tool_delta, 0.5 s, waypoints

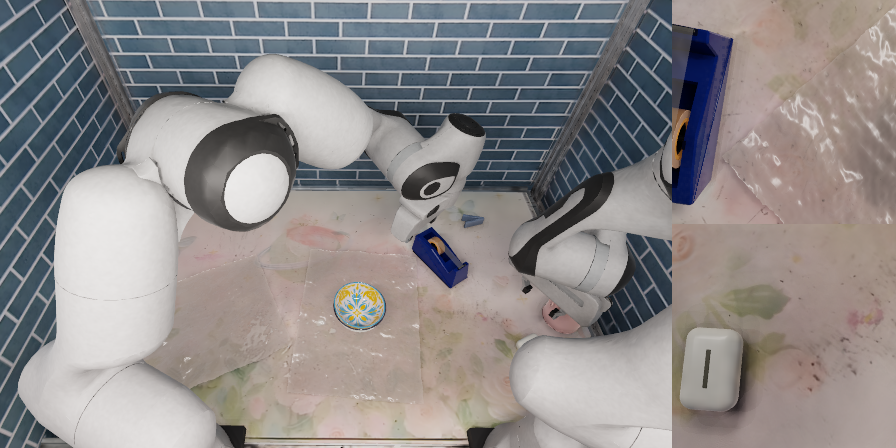R 452 761 438, -7 99 -11, -51 6 86, 62. L 191 674 576, -12 99 3, -72 -7 -69, 76. Camera 863, 0 76 66, 100 0 0

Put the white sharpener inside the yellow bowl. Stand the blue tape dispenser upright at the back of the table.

R500500500500500500499 L517461530503503507502
